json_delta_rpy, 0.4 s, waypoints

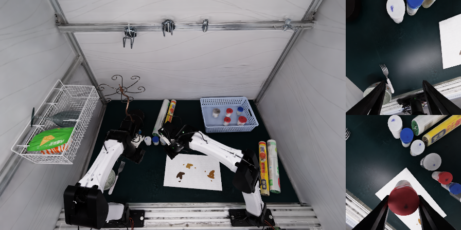R 287 68 136, 21 22 -95, 69 -72 -1, 52. L 258 263 132, 12 -5 -99, -41 -91 0, 75. Camera -83 62 905, 62 0 -78, -1 -100 -1

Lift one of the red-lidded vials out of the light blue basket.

{"right": {"position": {"x": 0.3, "y": 2.8, "z": -71.1}, "rotation": {"roll": -1.8, "pitch": 0.9, "yaw": -1.0}, "grip": 0.45}, "left": {"rotation": {"roll": 0.0, "pitch": -0.1, "yaw": 0.1}}}
